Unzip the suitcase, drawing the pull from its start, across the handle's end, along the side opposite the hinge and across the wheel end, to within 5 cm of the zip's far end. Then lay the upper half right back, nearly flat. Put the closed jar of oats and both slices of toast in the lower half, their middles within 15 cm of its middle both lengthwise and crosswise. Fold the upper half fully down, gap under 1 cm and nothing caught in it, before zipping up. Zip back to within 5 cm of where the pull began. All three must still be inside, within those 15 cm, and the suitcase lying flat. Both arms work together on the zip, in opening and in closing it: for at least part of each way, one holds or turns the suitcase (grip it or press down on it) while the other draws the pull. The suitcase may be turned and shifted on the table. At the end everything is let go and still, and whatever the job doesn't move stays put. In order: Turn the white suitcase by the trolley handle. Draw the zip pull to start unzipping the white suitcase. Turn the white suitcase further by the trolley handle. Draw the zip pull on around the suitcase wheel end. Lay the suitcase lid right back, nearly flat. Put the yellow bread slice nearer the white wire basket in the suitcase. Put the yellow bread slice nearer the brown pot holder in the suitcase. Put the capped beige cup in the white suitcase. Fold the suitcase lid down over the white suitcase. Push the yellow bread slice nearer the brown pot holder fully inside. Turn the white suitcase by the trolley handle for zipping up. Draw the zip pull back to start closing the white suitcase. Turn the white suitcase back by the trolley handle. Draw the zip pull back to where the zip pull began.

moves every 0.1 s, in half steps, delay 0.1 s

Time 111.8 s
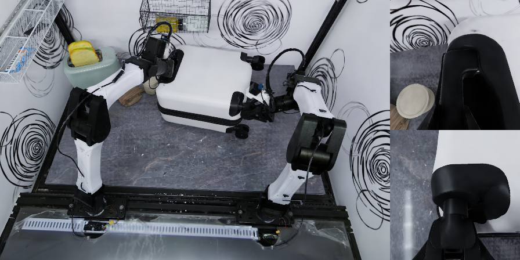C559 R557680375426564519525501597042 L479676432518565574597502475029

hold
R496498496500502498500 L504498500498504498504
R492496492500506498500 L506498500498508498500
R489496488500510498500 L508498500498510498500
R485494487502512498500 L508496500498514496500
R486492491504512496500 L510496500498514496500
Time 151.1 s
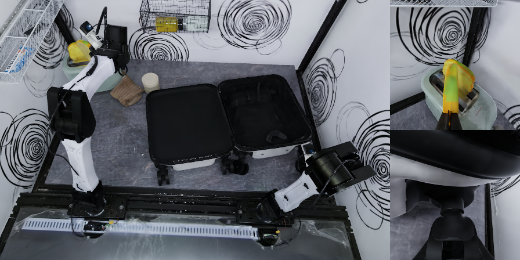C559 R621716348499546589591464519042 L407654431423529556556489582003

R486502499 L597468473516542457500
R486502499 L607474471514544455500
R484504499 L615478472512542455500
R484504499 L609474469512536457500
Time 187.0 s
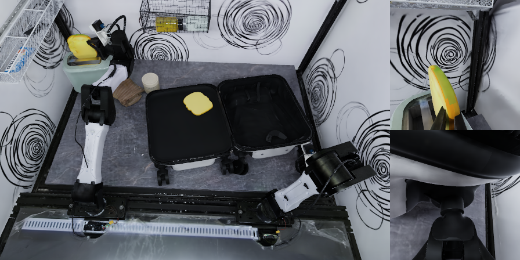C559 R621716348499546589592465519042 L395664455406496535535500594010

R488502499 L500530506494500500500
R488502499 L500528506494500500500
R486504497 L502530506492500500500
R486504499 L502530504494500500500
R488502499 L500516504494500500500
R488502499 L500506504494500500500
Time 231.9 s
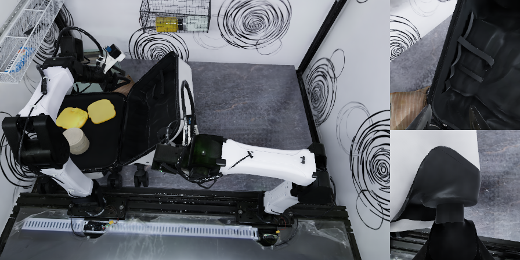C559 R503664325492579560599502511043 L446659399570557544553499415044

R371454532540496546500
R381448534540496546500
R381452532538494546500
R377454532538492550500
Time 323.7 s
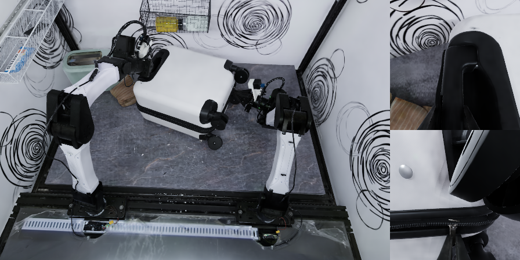C559 R551698414410497543543502590006 L461675431530564570592500460028

R485502471500502496500
R480504465498502494500
R480506463498504492500
R476504459498502490500
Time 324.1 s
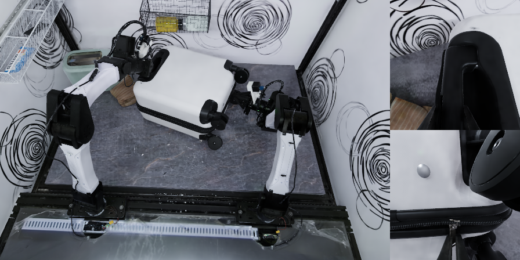C559 R549698410410498543543502590006 L461675431530564570592500460028

R474502455498502490500
R472502451500502490500
R469500447500500490500
R469498445502500492500
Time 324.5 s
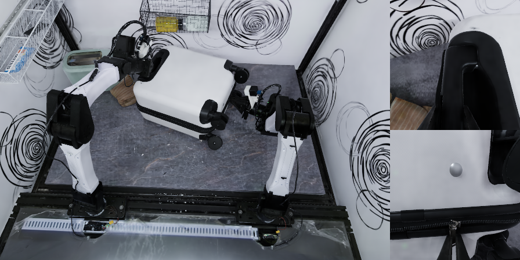C559 R546699404411502545545502589006 L461675431530564570592500460028

R467494443504500492500
R467494443504498492500
R465492442504498494500
R465492442506496494500
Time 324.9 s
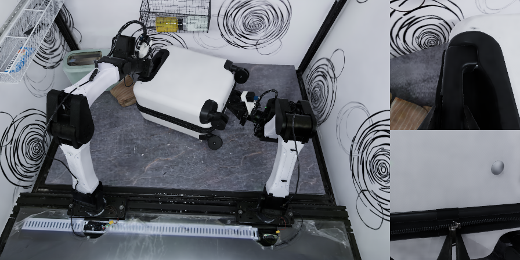C559 R543699396411505546546503589006 L461675431530564570592500460028

R465490442506496494500
R463490442508494494500
R465490444508494496500
R468488453510494496500
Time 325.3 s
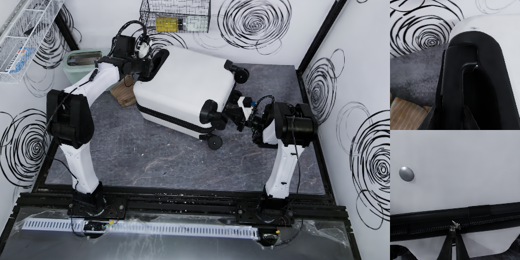C559 R540699389412507548548504588006 L461675431530564570592500460028

R470490459510492496500
R474490465508492496500
R476490467508492498500
R478492469508492498500
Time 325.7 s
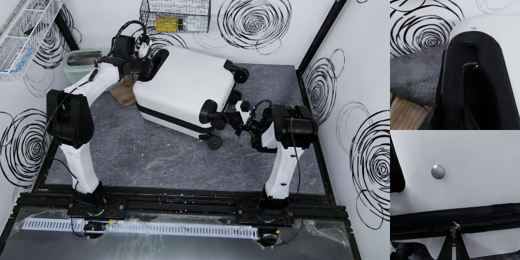C559 R537699384412508546547504588006 L461675431530564570592501460028

R479492471508494498500
R479492471506494496500
R479492473506494496500
R483492481508494496500
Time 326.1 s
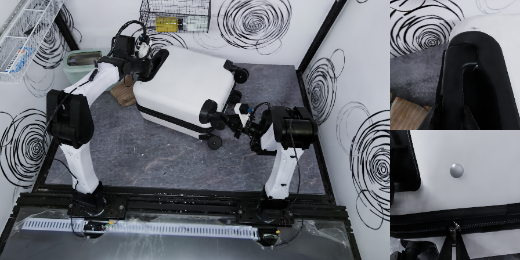C559 R536699380411508545545505589006 L461675431530564570592501460028

R487492487508496496500
R490492490510496496500
R490492490510496496500
R490492492510496496500
R490492492510496496500
R490492492510496496500
R490492492510496496500
R490492492510496496500
R490492492510496496500
R490492492510496496500
R490492492510496496500
R490492492510496496500
R487492485510498496500
R483494479510498496500
R483494475510500496500
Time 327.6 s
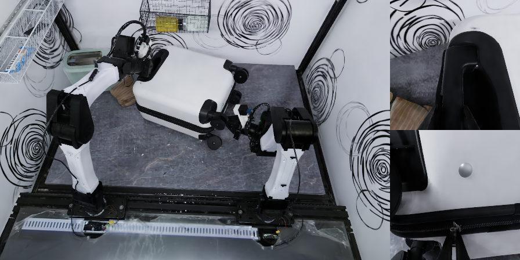C559 R535699379410508544544506589006 L460675431530564571592501460028

R483494477512502495500
R487494485512508493500
R492494492512514491500 L500500500
R494494492510520492500
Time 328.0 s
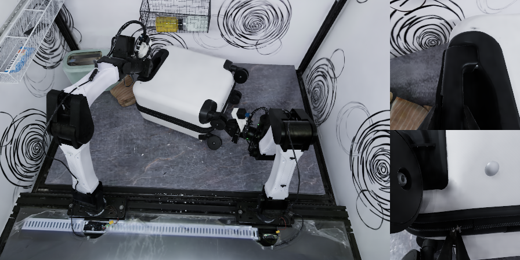C559 R533699375410508543544505590006 L460675431530564571592501460028

R493496488510524490500
R495496488510528490500
R500496492510530490500
R502496494510532490500
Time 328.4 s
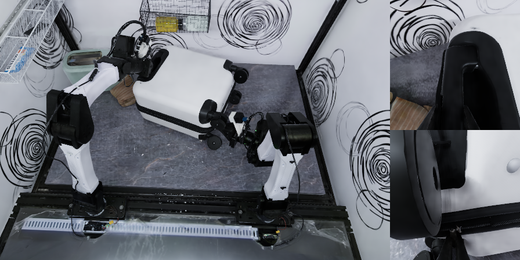C559 R531699370414510549550507586005 L460675432530564571592501460028

R504496498509532488500
R508496504509534488500
R512496509511534487500
R515496515511536487500
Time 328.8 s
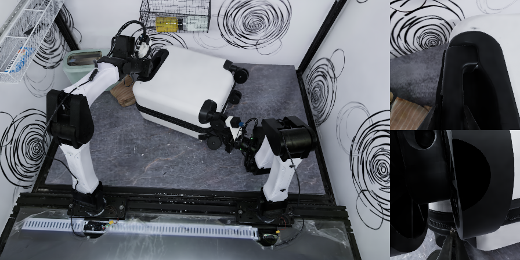C559 R528699366418513556557508582005 L460674432530564571592501460028

R519496517511538487500
R521496519511538487500
R525496521511540485500
R529496525511540485500
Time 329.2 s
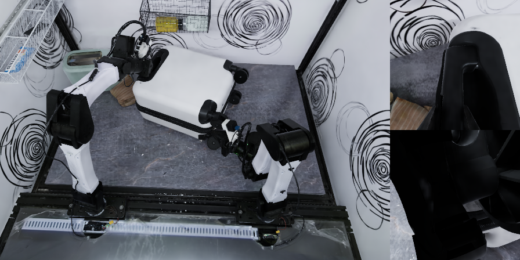C559 R525699363423515561563508577006 L460674432530564571592501460028

R533496526509542486500
R537496528511544485500
R539498528511544485500
R541498528511544485500
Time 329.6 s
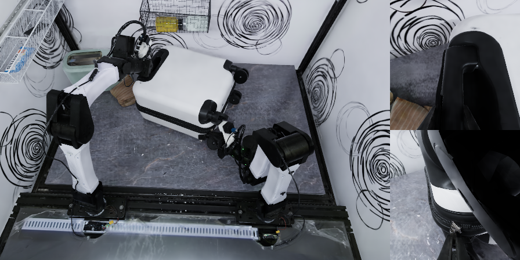C559 R523699362428517567569508572006 L460674432530564571592501460029

R541498526509544486500
R539498524509538486500
R539498522509532486500
R539496520511528487500
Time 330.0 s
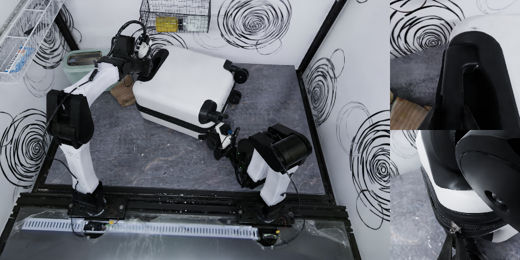C559 R522700361432518572573508567006 L460674432530564571592501460029

R535496516511524487500
R531494515511522487500
R531494513511520487500
R535494514511520487500
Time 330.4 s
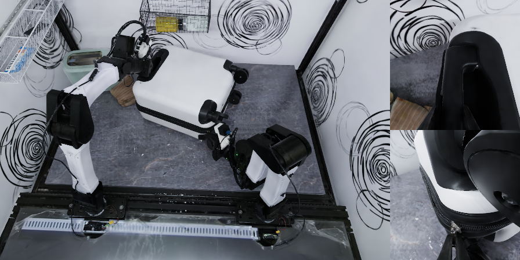C559 R521700361434518573575508566006 L460674432530564571592501460029

R537494516511518487500
R537494518513518487500
R535494518513518487500
R535494518513518487500
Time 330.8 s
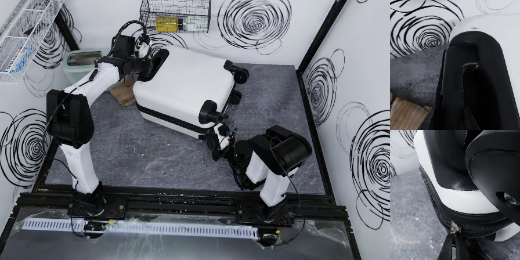C559 R521700360434518573575508565006 L461674432530564571592501460029

R535494516513516487500
R531494515512514489500
R525496513510512492500 L496500502
R519496513506512494500 L492500502
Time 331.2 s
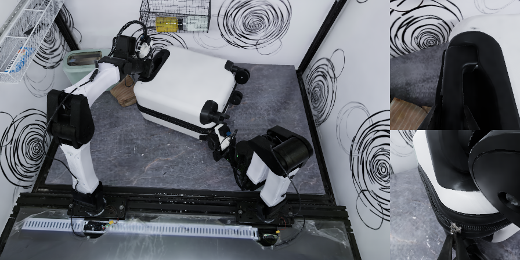C559 R522699360436518575576504564006 L462675431531564570591500460028

R515496513504510496500 L490498504
R513498511502508498500 L490498504
R510498510500508500500 L490498504
R506498510500506502500 L492498504
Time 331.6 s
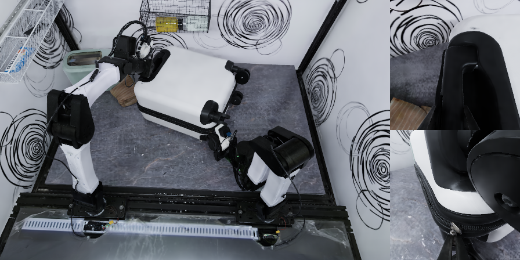C559 R523699361438518576578500563006 L462675431531564570591500459028

R506498508500506502500 L492498504
R504498508 L494498502
R504498508 L496498502
R504498506 L496500502
R504498506 L496498502
R502498506
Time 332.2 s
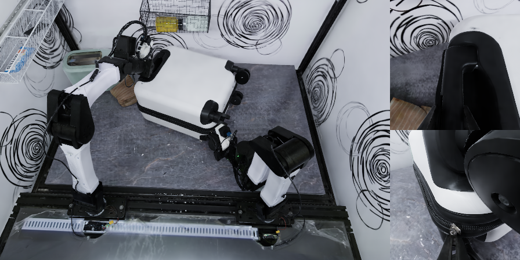C559 R524699361439518577578499562006 L462675431531564570591500459028

R500498506 L496498502
R498498504
hold
R496498500
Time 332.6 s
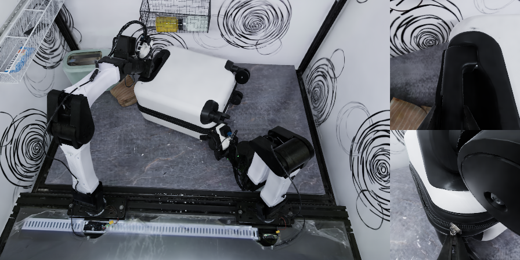C559 R525699362441518579580499560006 L462675431531564570591500460028

R494498500
R494498500
R494498500
R494498500
R498498502498502502500
R500498504496508500500
R502500504498514500500
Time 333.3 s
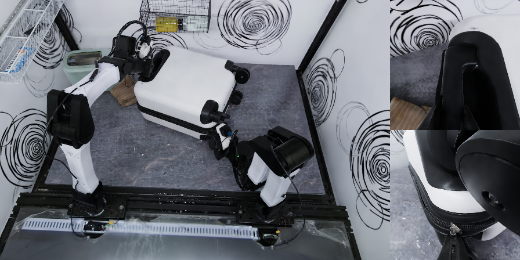C559 R525699362441518579580499560006 L462675431531564570591500460028

R506500506498518500500
R510500508500522498500
R516500509500526498500
R514502505500528498500
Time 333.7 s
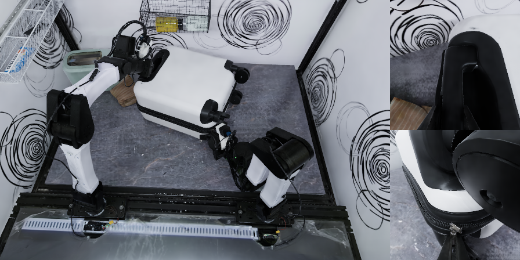C559 R525699362447518583584500554006 L461675431531564570592500460028

R512502503500526498500
R508502502500526498500
R506502500500524498500
R506504498498524496500
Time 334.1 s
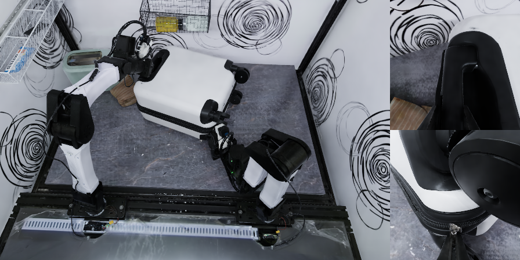C559 R525699363457518588590500544006 L461675431531564570592500460028

R506504498498522496500 L502500500
R504506496498522496500
R502506494498522496500
R500506492498520496500
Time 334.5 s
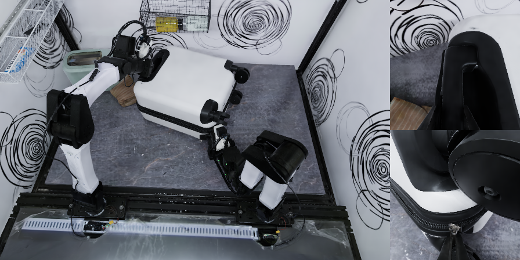C559 R525699363467518593594499533005 L461675431531564570592500460028

R498508492498520496500
R496508490498518496500
R493508488498518496500 L500500500
R489508488498516496500
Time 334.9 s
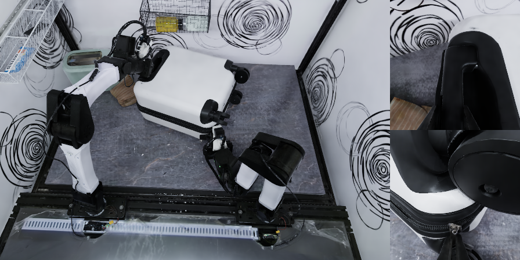C559 R526699363479518596598498521006 L461675431531564570592500460028

R487508487498514496500
R485508487498512498500
R481510487496510498500
R477510485496508498500
